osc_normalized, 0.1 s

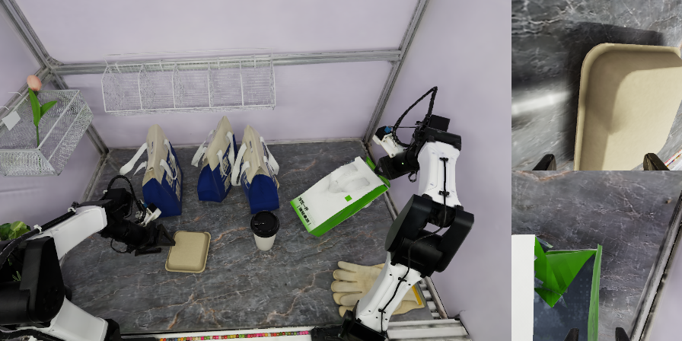R 426 -470 189, 48 18 -86, 37 -93 1, 22. L 266 213 60, 1 -56 -83, 3 -83 56, 61. Camera -88 -67 824, 64 -1 -77, -4 -100 -2

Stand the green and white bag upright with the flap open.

[0.004, -0.012, -0.015, -0.002, -0.015, 0.001, 0.54, 0.000, 0.000, 0.000, 0.000, 0.000, 0.000, -0.30]
